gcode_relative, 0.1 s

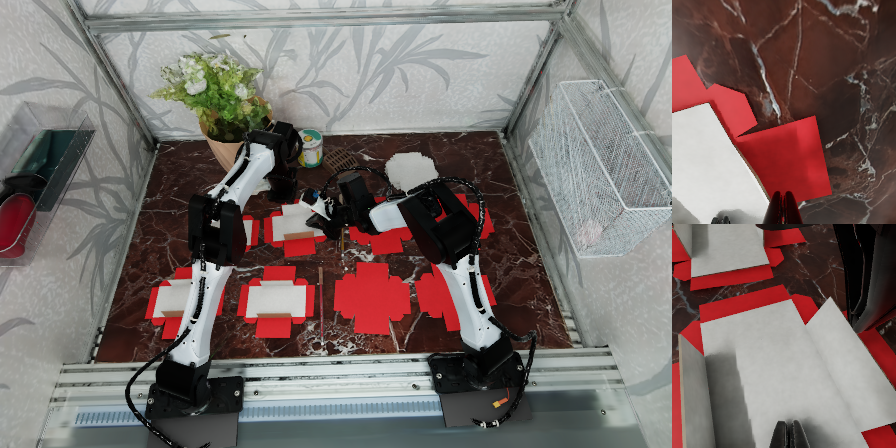R 424 42 16, 26 80 -55, 95 -32 -2, 2. L 486 95 43, 7 -11 -99, 97 -21 9, 0. Camera -154 3 903, 54 -3 -84, -8 -100 -2

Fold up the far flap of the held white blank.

T1 G91 G1 X0.0 Y0.0 Z0.0 A0.0 B0.0 C0.0 S1.6
T2 G91 G1 X0.1 Y0.4 Z-0.1
